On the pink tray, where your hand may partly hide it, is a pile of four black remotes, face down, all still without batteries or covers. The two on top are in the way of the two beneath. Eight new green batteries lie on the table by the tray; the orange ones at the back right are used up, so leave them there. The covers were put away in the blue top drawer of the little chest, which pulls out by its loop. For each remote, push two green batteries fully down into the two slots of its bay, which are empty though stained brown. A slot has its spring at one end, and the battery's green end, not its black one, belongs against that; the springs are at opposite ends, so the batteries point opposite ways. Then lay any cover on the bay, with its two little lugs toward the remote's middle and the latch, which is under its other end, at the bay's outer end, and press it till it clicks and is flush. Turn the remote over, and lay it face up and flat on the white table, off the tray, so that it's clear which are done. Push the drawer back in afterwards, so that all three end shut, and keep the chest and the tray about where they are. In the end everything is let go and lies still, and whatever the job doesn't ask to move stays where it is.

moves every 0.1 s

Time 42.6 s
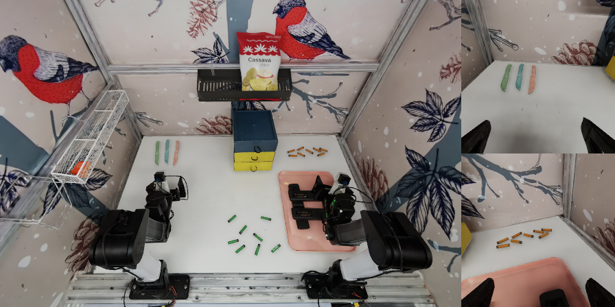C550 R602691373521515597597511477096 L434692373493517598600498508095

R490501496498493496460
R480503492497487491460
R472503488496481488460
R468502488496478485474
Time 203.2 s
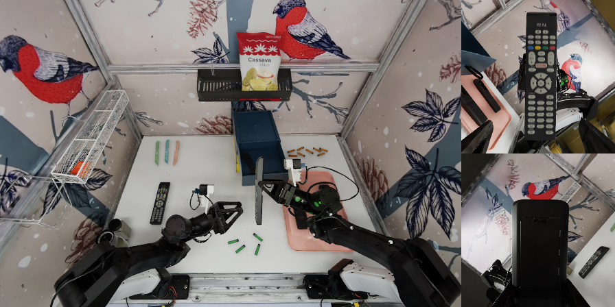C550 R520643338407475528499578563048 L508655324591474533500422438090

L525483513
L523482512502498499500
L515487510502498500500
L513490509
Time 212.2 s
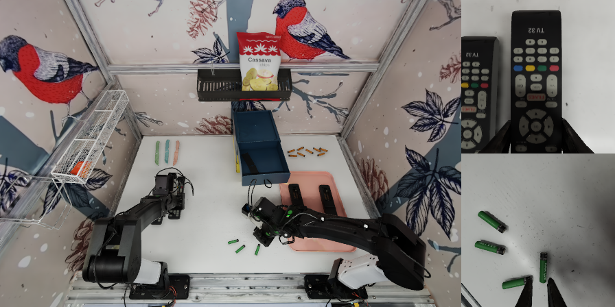C550 R525709322470594518562505578018 L440715359500586551600499501048

R512519494497502487500 L501522483492499500490
R512518494497502487500 L501523483491499500490
R513515494496502490500 L501521482491500500490
R514512494496503491500 L501519482492500500490
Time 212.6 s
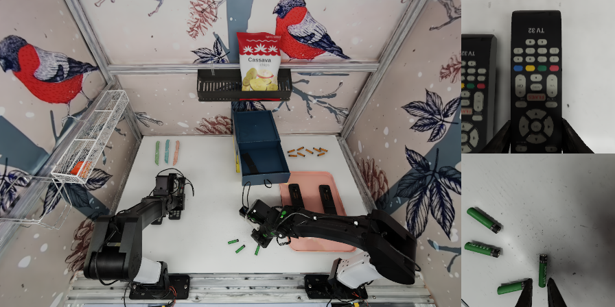C550 R525712322476595518562501579018 L440716359500586551600499501048

R513509494496503493500 L501518482492499500490
R513509494496503493500 L501517482492499500490
R513510494496502493500 L501517483492499500490
R513510494496502493500 L501515484492499500490
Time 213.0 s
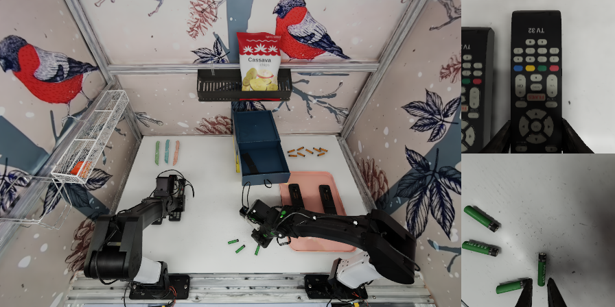C550 R526712321478596517562500578018 L440718357500587549600499501048

R511508494497502494500 L500512487494500500490
R508505496498502496500 L500507491496500500490
R505503498 L500506491496500500490
R502502499 L500506492496500500490
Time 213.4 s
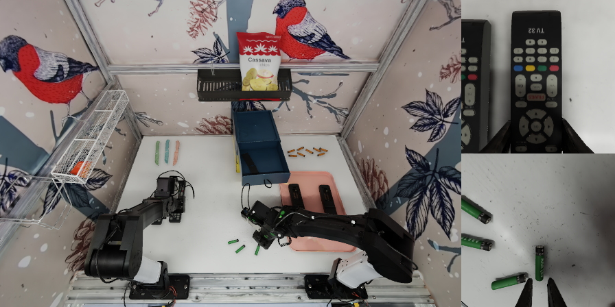C550 R528714321482597516564499577018 L440719357500588548600499501048

L500506492496500500490
L500506492496500500490
L500506492496500500490
L500505493497500500490
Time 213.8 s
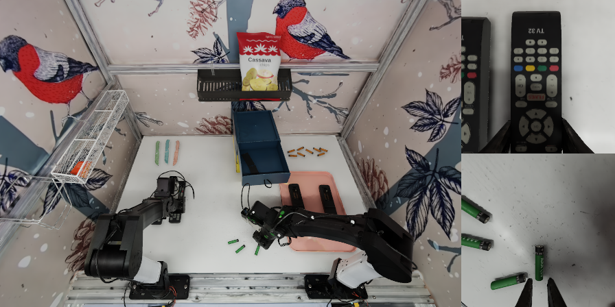C550 R528714320482597516564499577018 L440719356500588547600499501048

L500505494497500500490
L500504494
R500504499 L500502497
R500507499 L500500499499500500490
R501510499 L499498500500500500490
R501512499 L499497502
R500509499 L499497502
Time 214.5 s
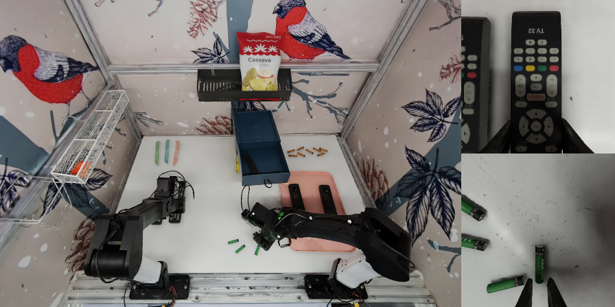C550 R529717320483597515564499577018 L440719356500588547600499501048

R499508500 L499497502
R498508501 L499497502
R498509501 L499497502
R499510501 L500497502
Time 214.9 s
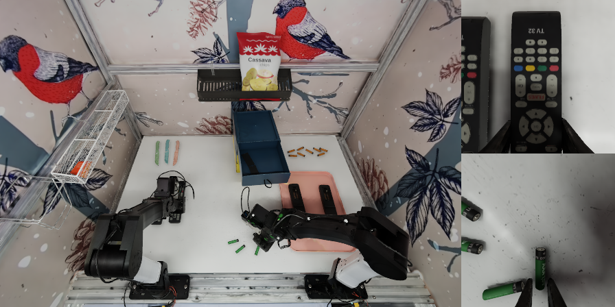C550 R529719320483597515564499577018 L440719356500588547600499501048

R499509501 L500497502
R499507501 L500497502
R498504501 L500497502
R498502501 L500497503
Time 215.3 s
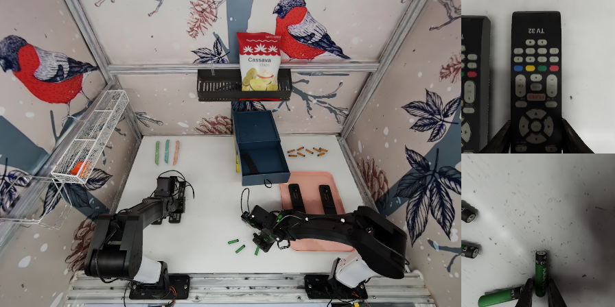C550 R529720320483597515564499577018 L440719356500589546600499501048

R499502501 L500498503
R499502501 L500498503
L500498503
L500498503
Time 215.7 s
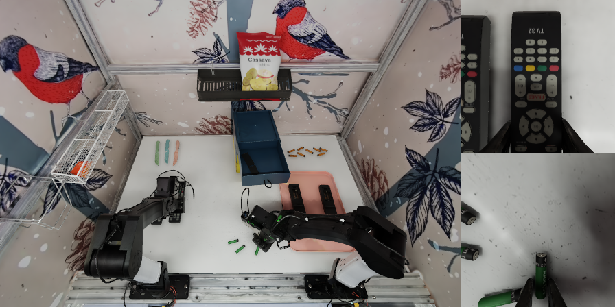C550 R528721320482597516564499577018 L440719356500589546600499501048

L500498503
L500498503
L500498502
L500498502
hold
L500497500
L499496500
L499496500
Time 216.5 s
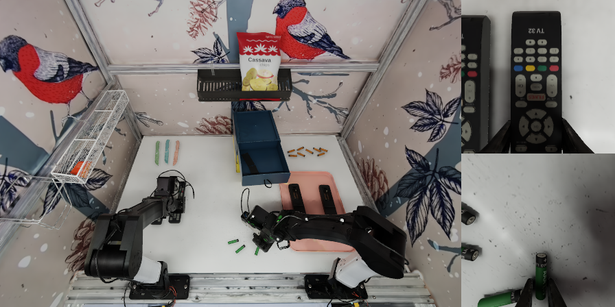C550 R528721320482597516564499577018 L440719356500589546600500501048

L499496500
R501500500500501500483 L499496500500500501521
R501500500500501500483 L499496501501500501521
R501500500500501500492 L499495502501500500517
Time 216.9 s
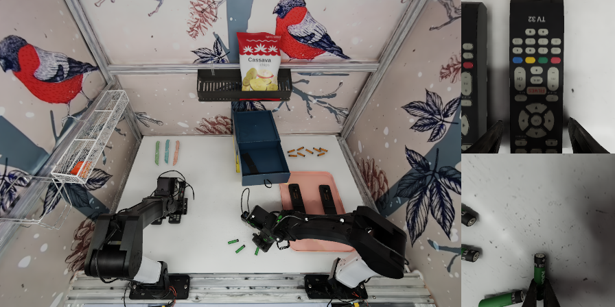C550 R528721320482597516564500577009 L440720354500591542600500501067

R502500500500500500492 L500493508504500500500
R502500500500500500492 L500492509505500500500
L500492509505500500500
R502492500499501499492 L500491509505500500500
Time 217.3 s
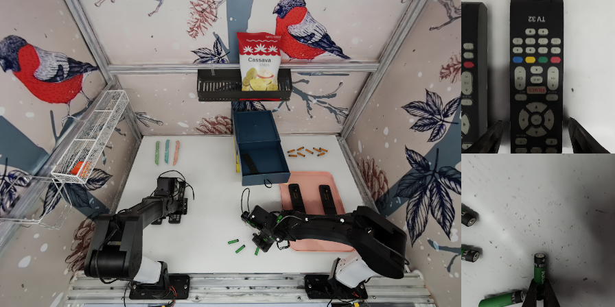C550 R528721320482597516564500577009 L440719354500590543600500501068

R502483500 L500490508504500500500
R504468499499503499492 L500491506
R504454499499505500492 L500492503
R502456500500504501492 L500495500
